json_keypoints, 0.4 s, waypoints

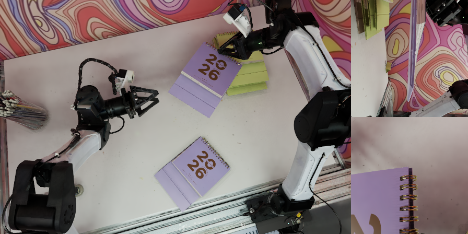R 508 -251 157, 33 71 -62, 61 -66 -43, 14. L 406 3 147, 3 -100 -4, 1 -4 100, 60. Camera 142 4 790, 28 -7 -96, -25 -97 0
{"right": {"points": [467.9, -336.3, 231.9, 497.3, -240.1, 164.3, 518.2, -262.9, 149.7]}, "left": {"points": [402.8, 122.8, 151.9, 406.8, 1.2, 186.4, 406.2, 4.7, 106.7]}}

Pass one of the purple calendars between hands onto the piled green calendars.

{"right": {"points": [466.0, -335.7, 231.1, 498.6, -242.9, 161.6, 510.8, -256.0, 152.7]}, "left": {"points": [407.1, 118.4, 143.5, 411.1, -1.8, 182.7, 410.6, -1.2, 102.5]}}
